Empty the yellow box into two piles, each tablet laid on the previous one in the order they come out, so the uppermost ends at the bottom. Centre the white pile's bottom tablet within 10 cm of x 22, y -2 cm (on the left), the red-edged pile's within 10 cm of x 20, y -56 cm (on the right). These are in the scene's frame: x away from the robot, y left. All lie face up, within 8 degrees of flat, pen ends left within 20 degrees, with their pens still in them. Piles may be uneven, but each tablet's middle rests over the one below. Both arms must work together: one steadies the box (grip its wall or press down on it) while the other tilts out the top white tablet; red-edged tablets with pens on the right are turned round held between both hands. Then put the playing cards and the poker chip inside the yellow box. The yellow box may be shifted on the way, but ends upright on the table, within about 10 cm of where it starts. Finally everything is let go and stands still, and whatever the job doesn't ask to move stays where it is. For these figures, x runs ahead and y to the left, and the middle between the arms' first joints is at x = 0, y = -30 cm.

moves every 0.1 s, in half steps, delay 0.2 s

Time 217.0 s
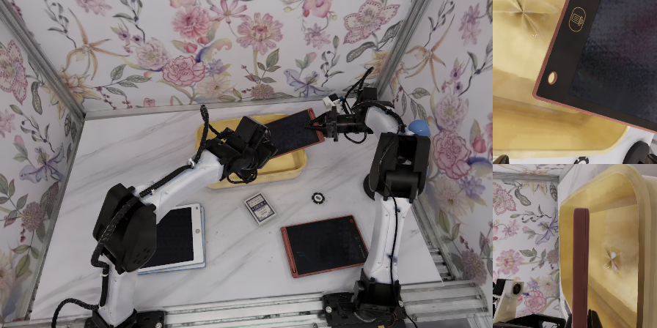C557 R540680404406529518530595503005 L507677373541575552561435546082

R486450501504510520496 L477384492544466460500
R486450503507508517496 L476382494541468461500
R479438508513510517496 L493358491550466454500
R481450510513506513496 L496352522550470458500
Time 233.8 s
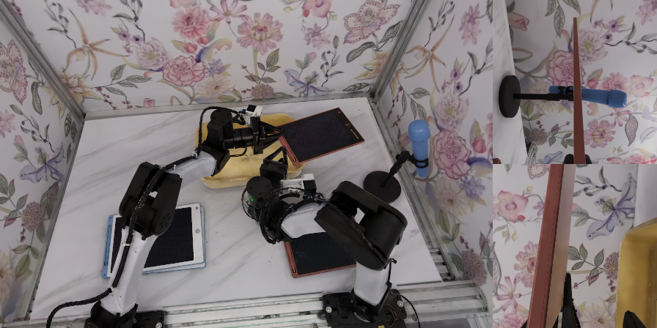C557 R519668368531503595506600495049 L521667388599500515500400502005

R476442480483464483500 L498504502
R477452486478464476500
R472452494475462470500
R478452494476466474500
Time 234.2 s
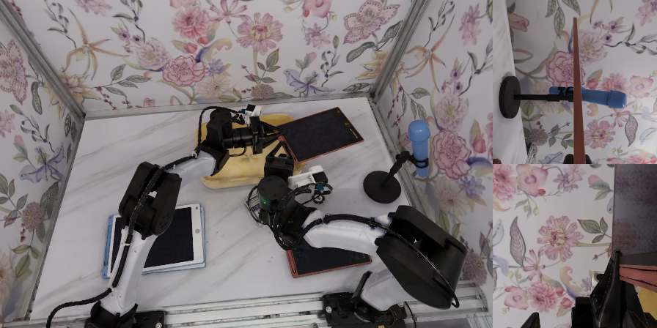C557 R517654363515506599509599492049 L521667389599500516500400502005

R486452497480466476500 L503512470496502506496
R494472503480468474500 L503520440495504510496
R496482506478468470500 L505522414495508514496
R492482501484472477500 L508484426503508508496
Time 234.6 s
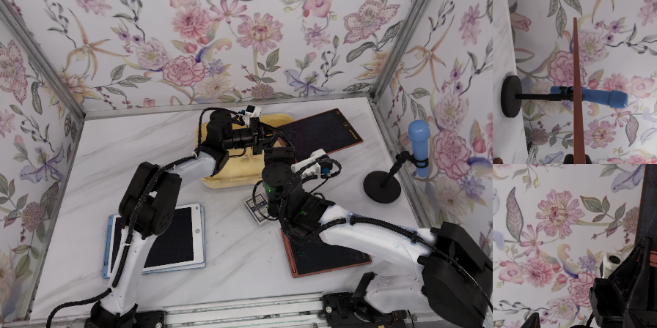C557 R516646363502514599520597486049 L520673387599504516503400506005

R494478503486472481500 L517448419512510503496
R497482506486470481500 L518442413516512503496
R503480510486468481500 L513458401511512507496
R499478506489472485500 L513464421512510505496
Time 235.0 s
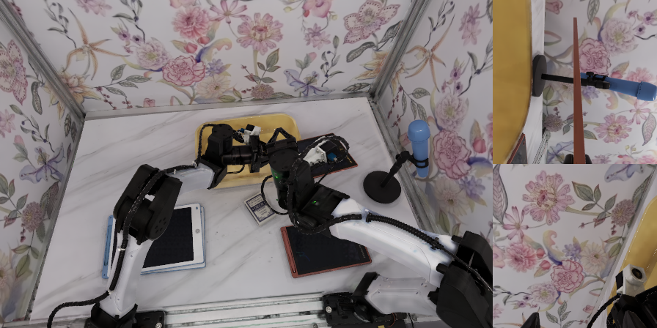C557 R517645365494524597532593479049 L520678376599511513510401511005

R496478504491470485500 L513476419507510507496
R497480506489470483500 L511482417507510509496
R503478512489468483500 L510488403505510510496
R499476508493472487500 L511478421505510508496
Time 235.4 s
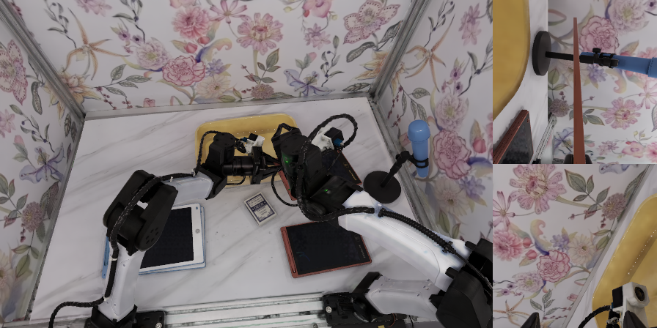C557 R519644368487532594541588476049 L520680364598515509514402511005

R497480508493470485500 L511476419507510507495
R497486508491468483500 L509480416507510509496
R503486514492468481500 L506490402505510510495
R497486512493472485500 L509484418505510508495
